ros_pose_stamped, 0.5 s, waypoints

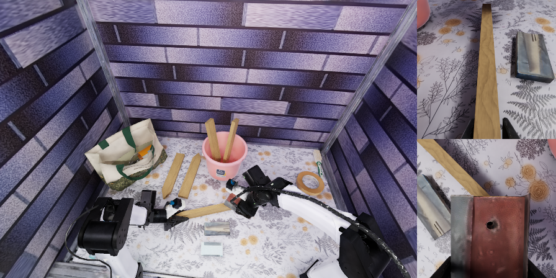R 266 -93 108, 22 33 -92, 84 -55 0, 62. L 258 146 25, 19 -88 -44, -98 -22 2, 26. Camera -115 51 885, 70 -1 -71, -1 -100 1
right_pose: {position: {x: 0.2664, y: -0.0925, z: 0.1079}, orientation: {x: -0.862, y: -0.465, z: -0.178, w: 0.095}}
right_gripper: {position: 0.0622}
left_pose: {position: {x: 0.2585, y: 0.1465, z: 0.0248}, orientation: {x: 0.665, y: -0.526, z: 0.408, w: 0.338}}
left_gripper: {position: 0.0261}

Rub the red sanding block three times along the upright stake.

right_pose: {position: {x: 0.1878, y: -0.0999, z: 0.0998}, orientation: {x: -0.779, y: -0.593, z: -0.163, w: 0.123}}
right_gripper: {position: 0.0429}
left_pose: {position: {x: 0.2577, y: 0.1463, z: 0.0401}, orientation: {x: 0.671, y: -0.524, z: 0.400, w: 0.339}}
left_gripper: {position: 0.0562}
